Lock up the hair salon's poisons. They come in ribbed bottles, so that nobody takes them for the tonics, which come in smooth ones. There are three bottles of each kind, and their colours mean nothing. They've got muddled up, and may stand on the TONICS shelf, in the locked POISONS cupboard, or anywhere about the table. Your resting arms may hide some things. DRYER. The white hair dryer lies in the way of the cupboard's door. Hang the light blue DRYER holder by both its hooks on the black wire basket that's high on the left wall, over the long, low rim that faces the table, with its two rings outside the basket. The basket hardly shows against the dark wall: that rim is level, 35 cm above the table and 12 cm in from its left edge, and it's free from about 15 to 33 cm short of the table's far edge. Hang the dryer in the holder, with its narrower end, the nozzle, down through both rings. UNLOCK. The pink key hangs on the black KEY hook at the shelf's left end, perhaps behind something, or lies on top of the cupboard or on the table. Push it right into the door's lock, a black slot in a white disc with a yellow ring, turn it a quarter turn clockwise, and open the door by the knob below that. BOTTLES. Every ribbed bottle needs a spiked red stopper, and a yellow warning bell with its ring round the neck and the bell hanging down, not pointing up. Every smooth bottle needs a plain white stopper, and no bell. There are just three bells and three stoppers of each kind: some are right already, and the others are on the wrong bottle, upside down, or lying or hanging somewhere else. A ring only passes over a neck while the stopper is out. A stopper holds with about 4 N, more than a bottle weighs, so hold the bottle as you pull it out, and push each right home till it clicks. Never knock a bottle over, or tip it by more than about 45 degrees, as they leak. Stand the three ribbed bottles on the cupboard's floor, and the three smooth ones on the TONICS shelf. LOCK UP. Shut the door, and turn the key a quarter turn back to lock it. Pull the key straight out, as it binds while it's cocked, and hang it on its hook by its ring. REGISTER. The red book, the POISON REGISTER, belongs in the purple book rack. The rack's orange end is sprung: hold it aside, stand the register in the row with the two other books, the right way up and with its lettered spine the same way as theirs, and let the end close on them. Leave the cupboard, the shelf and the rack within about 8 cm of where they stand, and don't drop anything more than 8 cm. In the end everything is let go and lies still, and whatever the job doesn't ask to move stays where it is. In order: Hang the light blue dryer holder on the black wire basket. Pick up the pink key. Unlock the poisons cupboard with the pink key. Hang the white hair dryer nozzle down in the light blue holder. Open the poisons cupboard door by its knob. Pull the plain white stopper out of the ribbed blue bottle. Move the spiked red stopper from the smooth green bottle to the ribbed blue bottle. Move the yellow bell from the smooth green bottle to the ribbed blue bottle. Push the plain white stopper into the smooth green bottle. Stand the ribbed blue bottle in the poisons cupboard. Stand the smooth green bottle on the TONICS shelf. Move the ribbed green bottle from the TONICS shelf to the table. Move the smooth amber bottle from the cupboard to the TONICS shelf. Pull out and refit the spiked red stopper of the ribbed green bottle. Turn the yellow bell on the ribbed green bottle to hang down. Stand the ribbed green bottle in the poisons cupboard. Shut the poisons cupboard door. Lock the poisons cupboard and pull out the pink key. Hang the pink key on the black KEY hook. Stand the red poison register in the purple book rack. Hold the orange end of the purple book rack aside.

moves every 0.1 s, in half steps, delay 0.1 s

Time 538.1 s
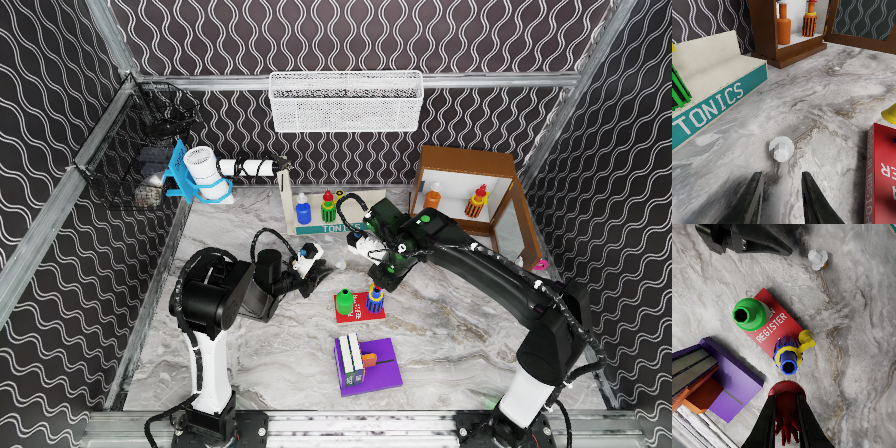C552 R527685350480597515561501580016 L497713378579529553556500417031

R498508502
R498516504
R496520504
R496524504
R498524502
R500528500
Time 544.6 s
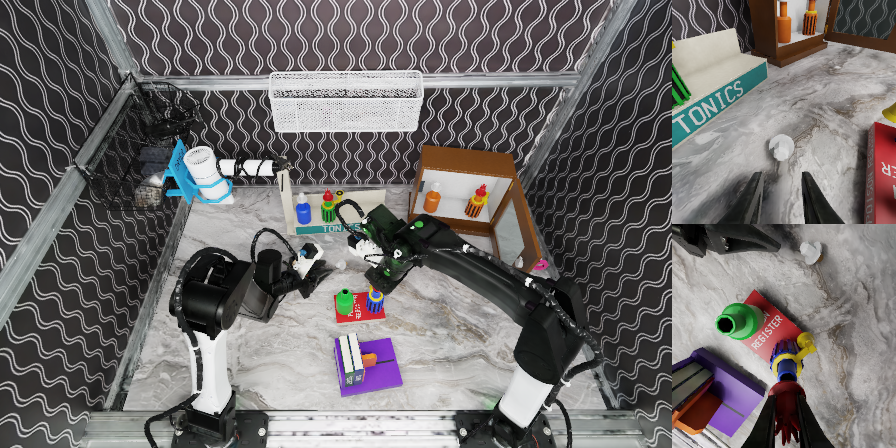C552 R527690351482597516567501574016 L497713377579530553556500417031

R502510500
R500508502
R500500500
R500500500
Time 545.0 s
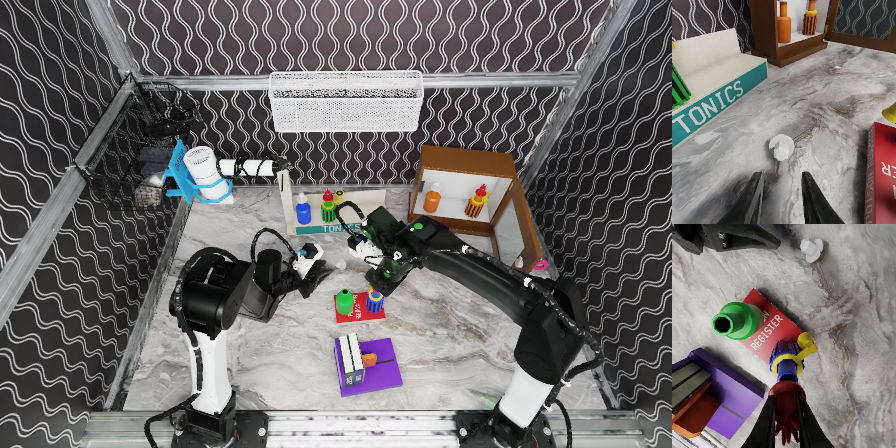C552 R527691351482597516567501574016 L497713377579530553556500417031

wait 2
R500478500500504500490
R500454500500508500490
R498452500500514500490
R498460500502518502490
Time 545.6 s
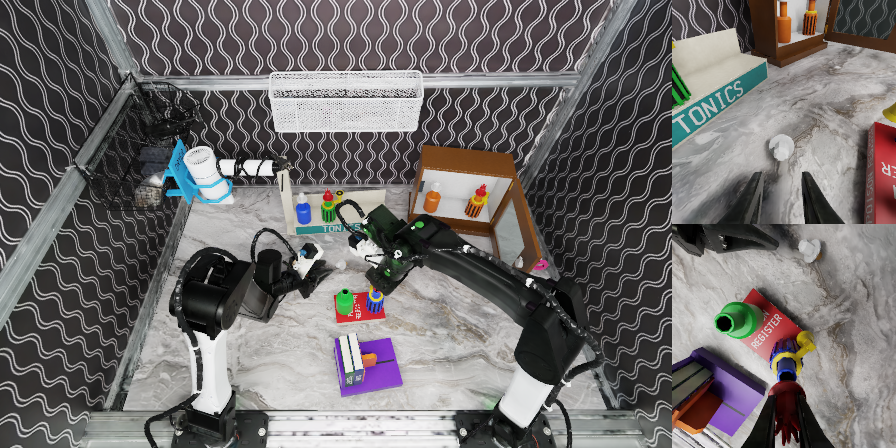C552 R527687352481597517569501572016 L497713377579530553556500417031

R504484494498514498490
R506492494498510498490
R504492496
R502490498
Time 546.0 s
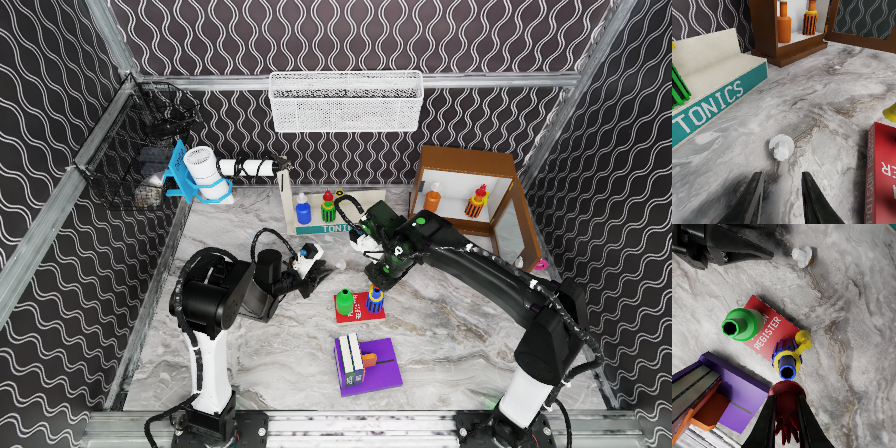C552 R527686351483597518573501568016 L497713377579530553556500417031

R502490498
R502490498
R500490498
R500490500
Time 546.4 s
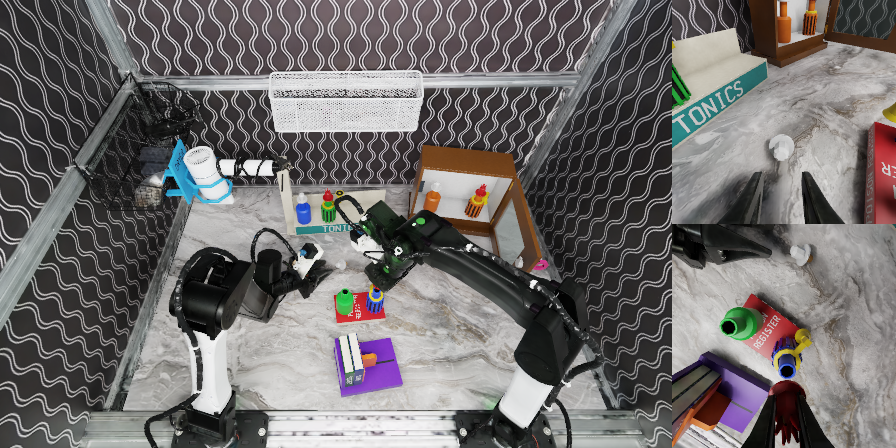C552 R527686351483597517574501568016 L497713377579530553556500417031

R498490502
R498492502
R500494502
hold
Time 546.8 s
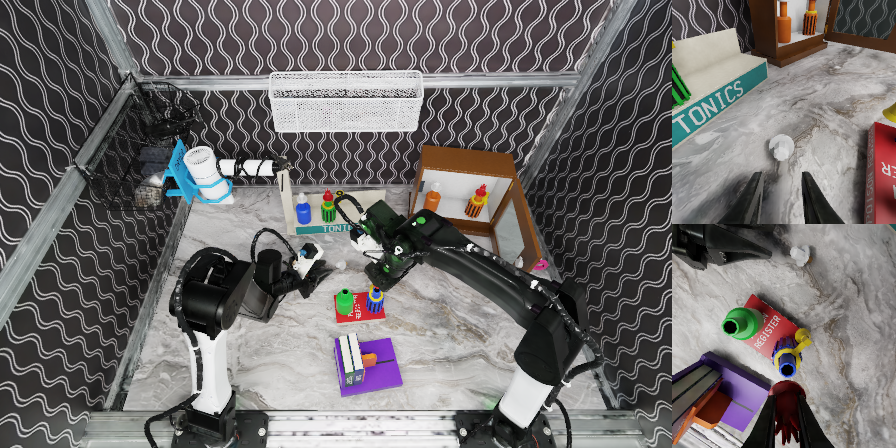C552 R527685351483597518574501567016 L497713377579530553556500417031

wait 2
R498506502
R496512504
R494518506
R494524506
R496524504
R498530502
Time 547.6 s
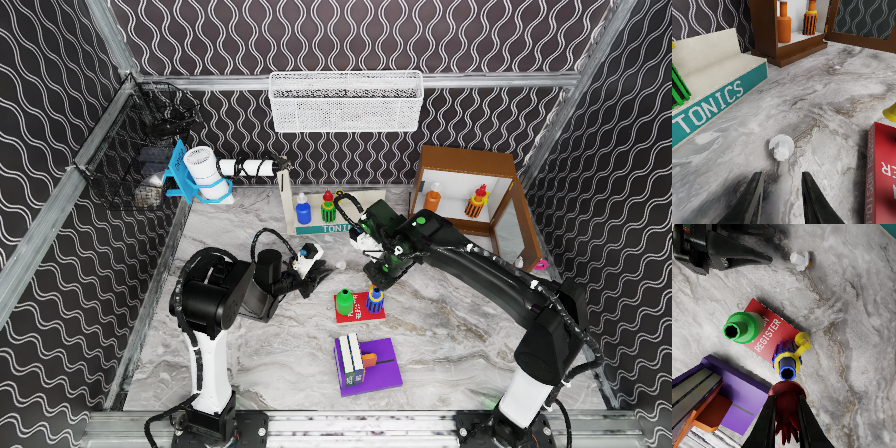C552 R526686352482597519574501567016 L497713377579530553556500417031

R500534502
R500536500
R500530500
R500524502
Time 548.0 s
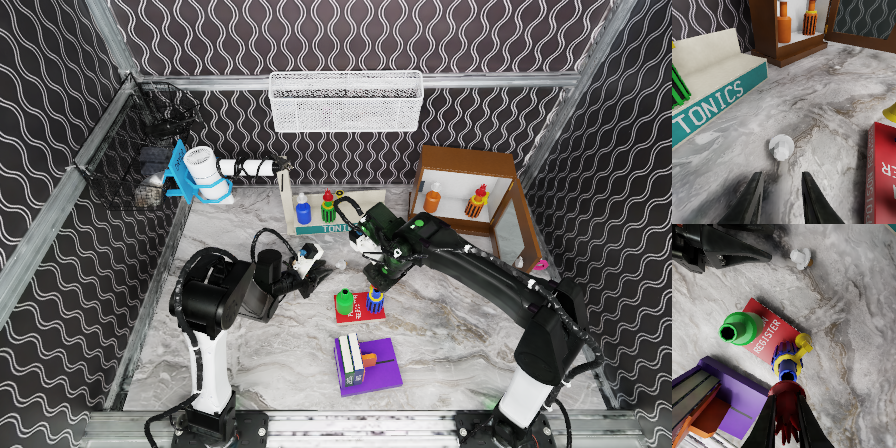C552 R526688352482597519574501567016 L497713377579530553556500417031

R500520502
R500520500
R502520500
R502520500
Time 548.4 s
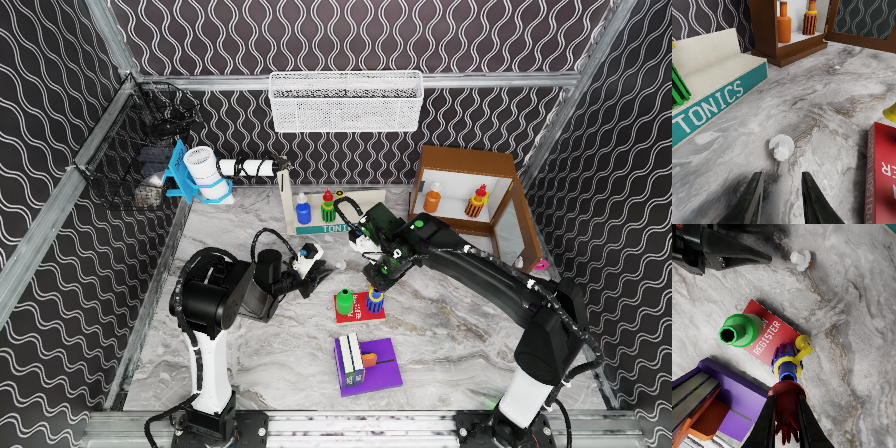C552 R526688352482596519574501567016 L497713377579530553556500417031

R502518500
R500514500
R500510502
R500508502
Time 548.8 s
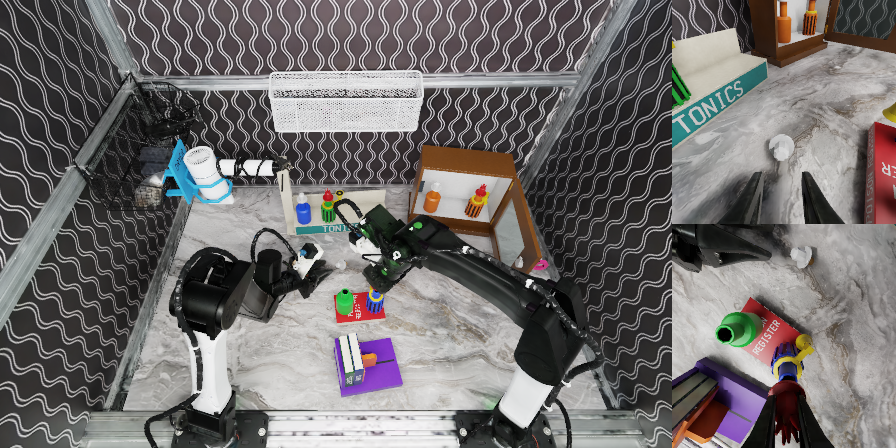C552 R526689352482597519574501567016 L497713377579530553556500417031

R500508500
R500508500
R502504500
hold
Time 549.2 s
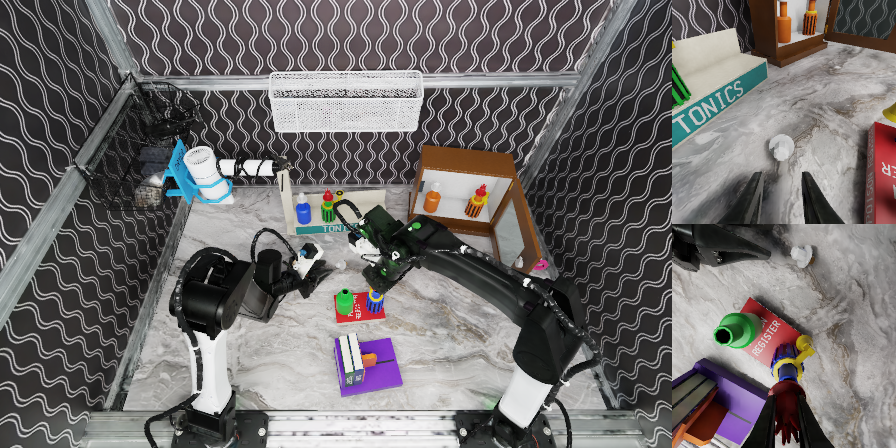C552 R526690352483597518574501567016 L497713377579530553556500417031

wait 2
R500504498
R500510498
R500512498
R500512500
R498510502
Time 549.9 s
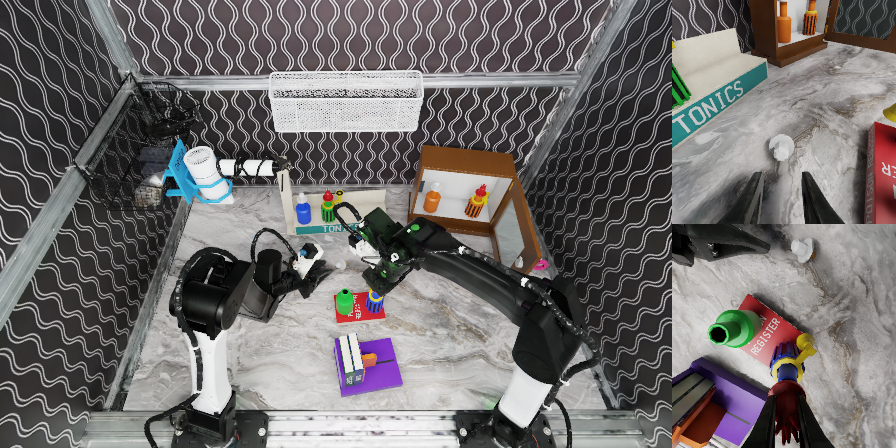C552 R526692351483597518574501567016 L497713377579530553556500417031

R498510502
R498506502
hold
hold
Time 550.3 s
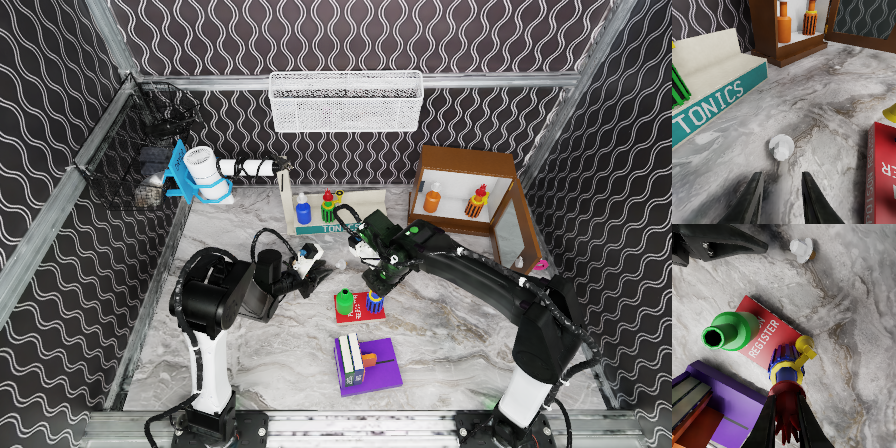C552 R526693352483597518574500567016 L497713377579530553556500417031

hold
R500508498498498500490
R502514496
R504514496
R506516494496498496490
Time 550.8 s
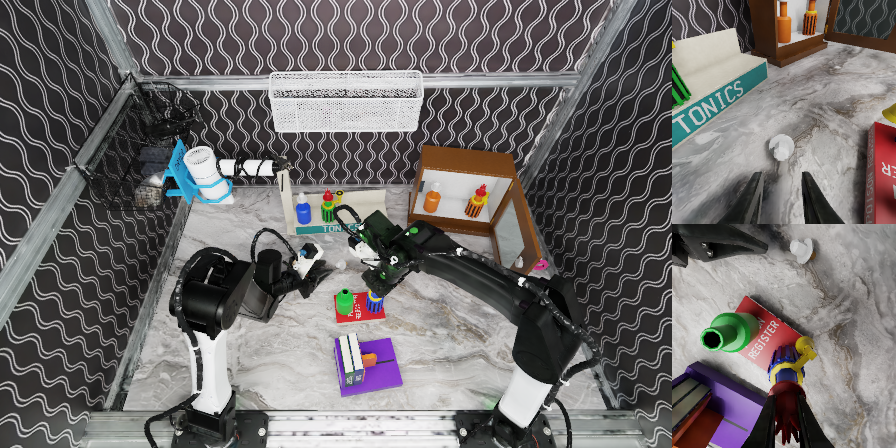C552 R527695352484597518574500567016 L497713377579530553556500417031

R506510494496498496490
R507512491494498494490
R509516487491498493490
R511522485491498493490
R511524485489498493490
R513528483489498491490
R516532479487498489490
R516536477485498487490
R520540476483498487490
R524546472483498485490
R524548470481498483490
R524548470481498483490
R500500500500500500490
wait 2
R502504496
R502504496498500498514 L515514513
R502506496498500498506 L530526524
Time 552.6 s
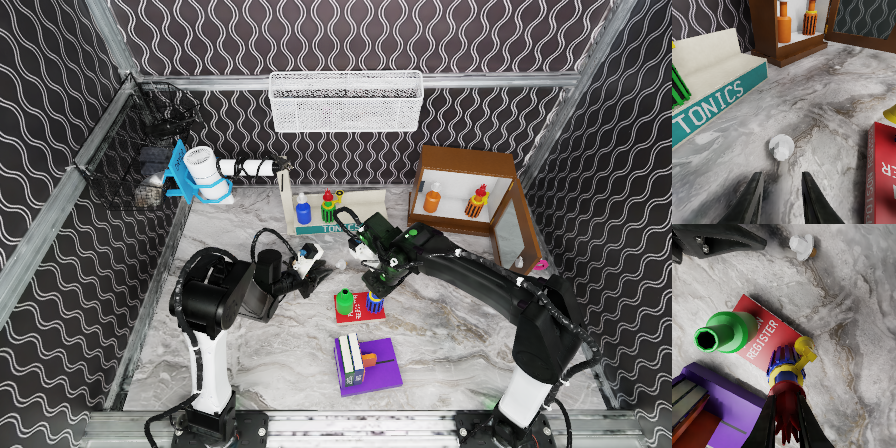C552 R527695352484597518574500567021 L497714378579531553556499417031

R504510498 L539530531500502500500
R502510500 L545522531
R506516496496500496500 L542508527
R509524489494500494500 L538504525506500500500
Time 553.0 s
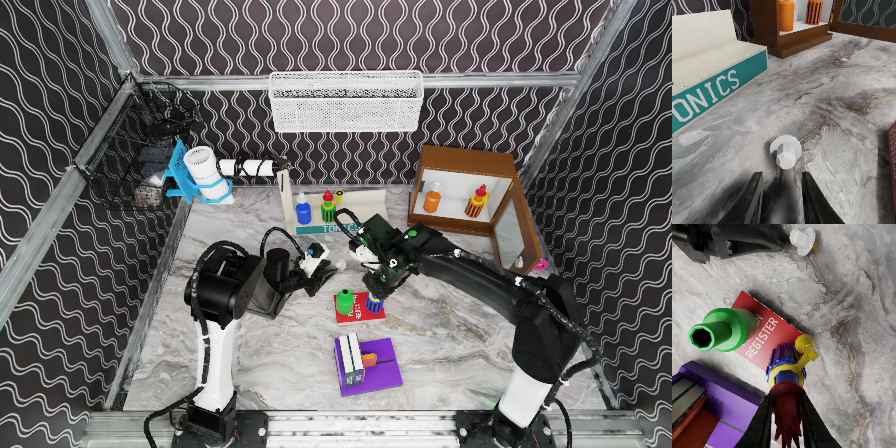C552 R527696351484597518574500567022 L502720383579532552556499417031

R509524487494500494500 L527500516
R509524487494500494500 L517496509
R509524489493500493500 L510494505
R509524489491500493500 L508494505
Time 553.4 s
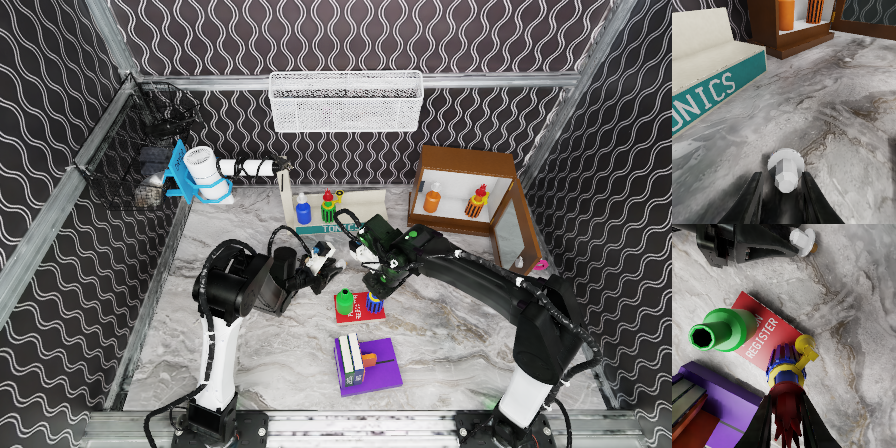C552 R527696351484597518574500567022 L504720384579532553556499417031

R504510496496500496515 L510494503
R498498502500500500515 L510494503
R500478500500500500508 L510494503
R502456498 L506496502
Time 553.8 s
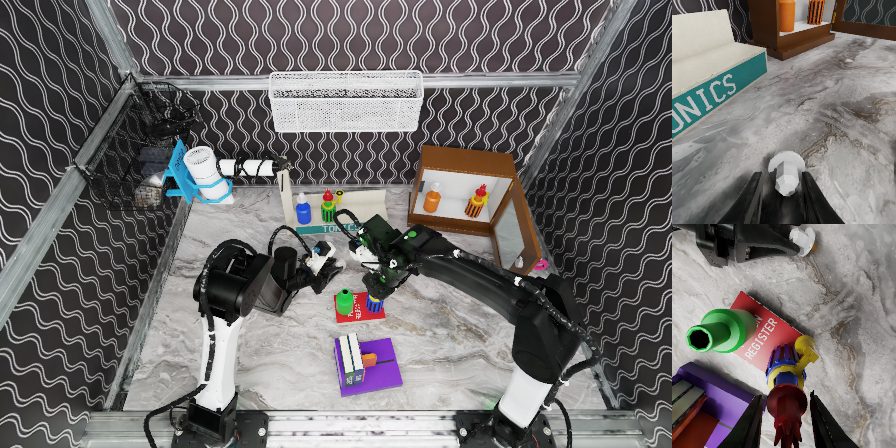C552 R527697351485597518574500567036 L505720384579531553556500417031

R500452498 L502498502
R498442500
R500444498
R502442498
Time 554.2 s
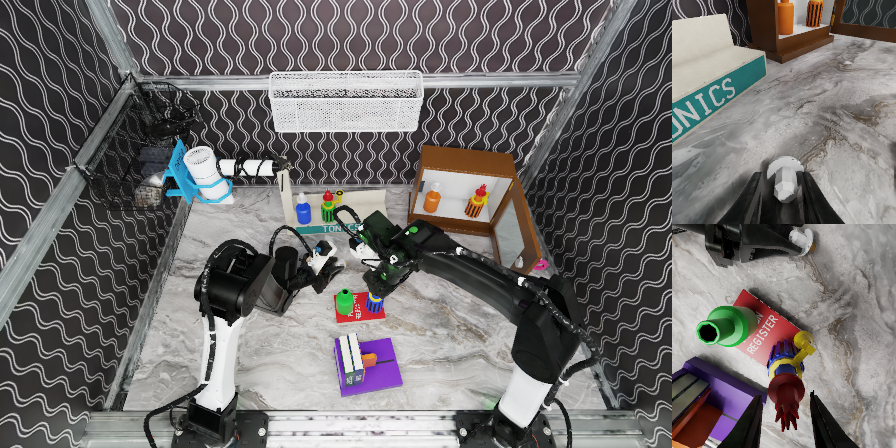C552 R528693351485597517574500567036 L505720384579531553556500417031

R502446498
R504450498
R504452498
R502452498504500504500
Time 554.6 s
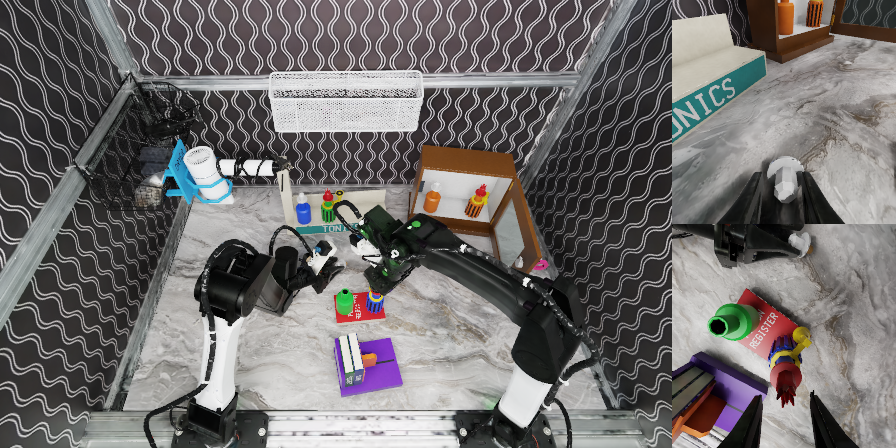C552 R528689350486598516574500567036 L505720384579531553556500417031

R500448498504500506500
R500450498506500506500
R500456500506500506500
R500462500506500506500
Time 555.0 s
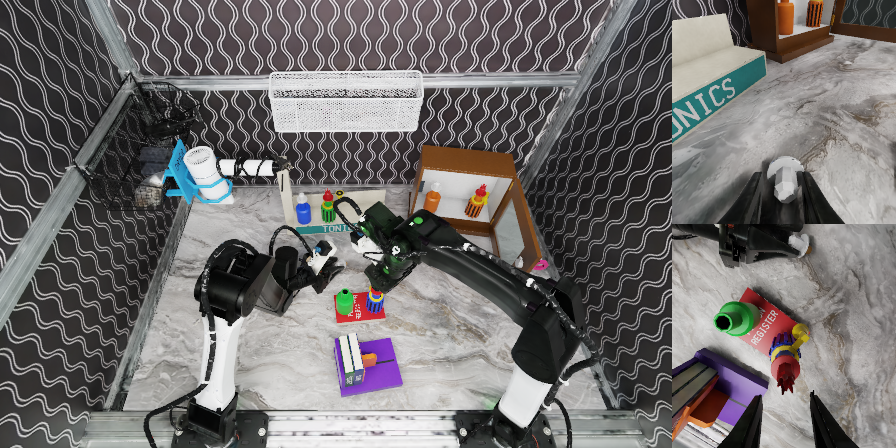C552 R528687350487598515574500567036 L505720384579531553556500417031

R498462502506500506500
R496462502507500507500
R496462502507500507500
R496464502507500507500
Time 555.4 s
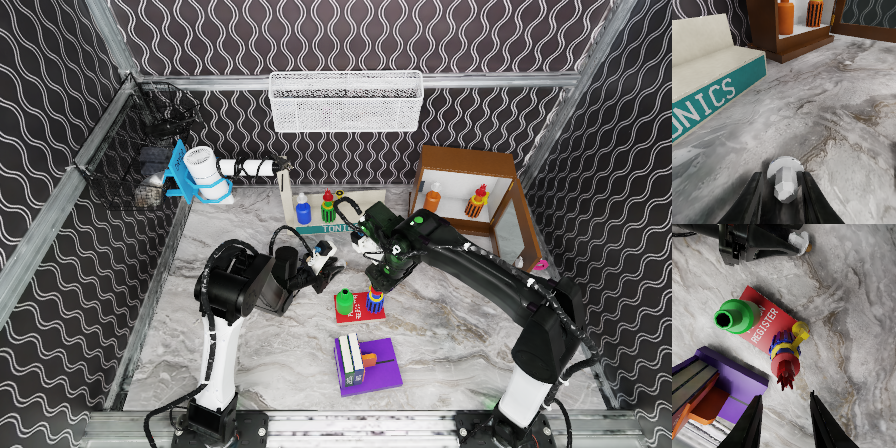C552 R528686350486598516574500567036 L505720384579531553556500417031

R498468502507500507500
R498476502504500506500
R500488500
hold
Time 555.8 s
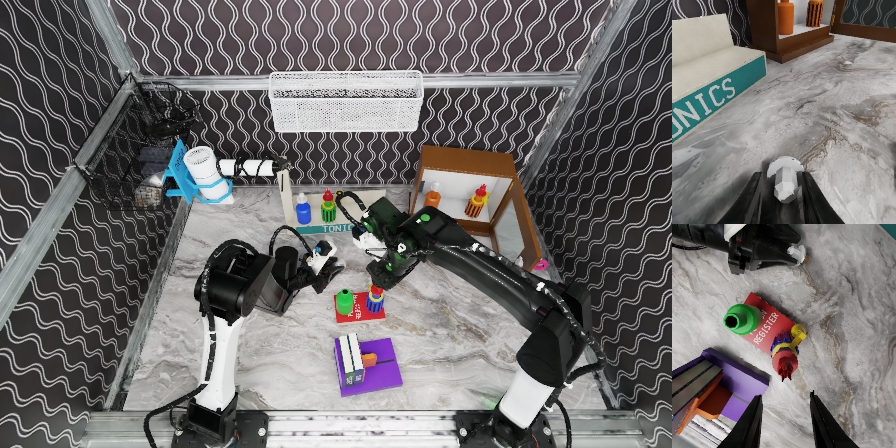C552 R528682350484597518574500567036 L505720384579531553556500417031

R500506498
R500506498
R500504498
R498504498
R500504500
R500504500
R500504500
R500504500
R500504500
R500504500
R500504500
R500504500
R500504500
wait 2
L500500500500500500469
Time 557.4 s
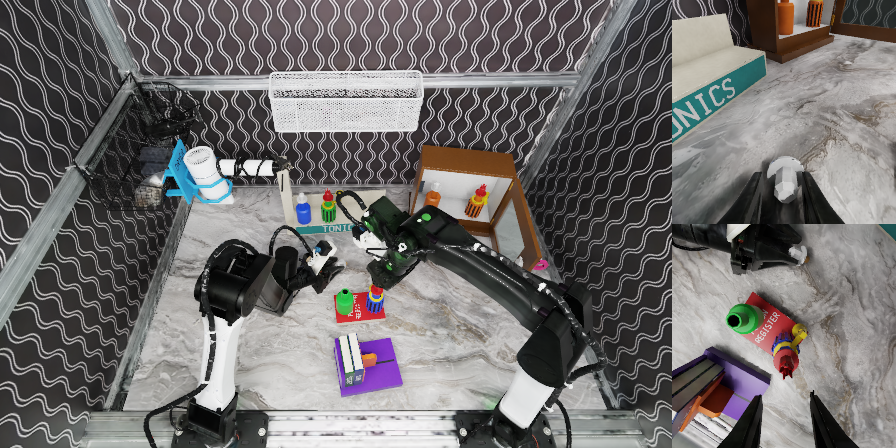C552 R528682350484597518574500567036 L505720384579530553556500417023

L500500500500500500469
R500504500 L500500500500500500486
L500500500500500500486
L500500500500500500486
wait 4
R500502498513502509500 L500474498
R500500498528504518500 L500450498
